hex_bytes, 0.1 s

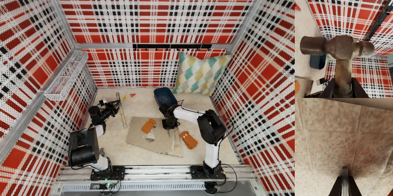R 167 857 416, 0 100 0, 100 0 10, 8. L -190 665 514, 63 4 78, -2 -100 6, 22. Camera 884, 1 76 64, 100 -1 0

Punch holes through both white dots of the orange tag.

7FE7F8805800800800FFF800800800800800800FFF
